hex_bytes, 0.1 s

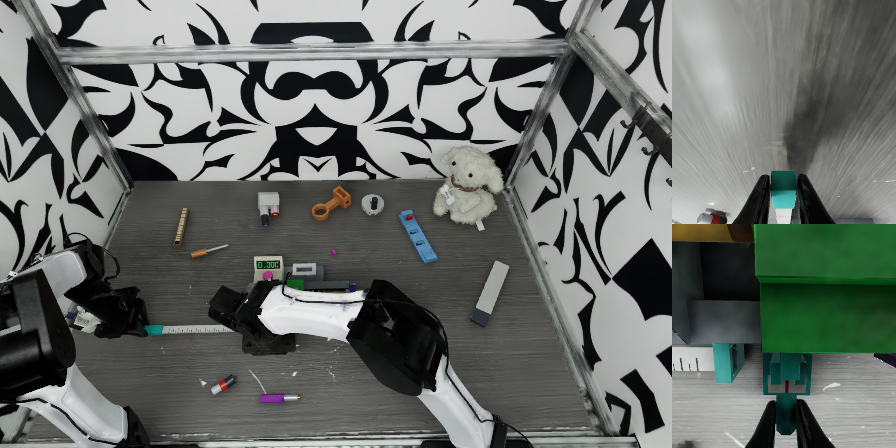R -133 828 356, 0 97 24, 100 -1 3, 13. L -427 823 389, 24 97 2, -3 -1 100, 17. Camera 861, 0 77 64, 100 0 0

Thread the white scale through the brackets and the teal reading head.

8187FD805800800800FFF800800800800800800F7F
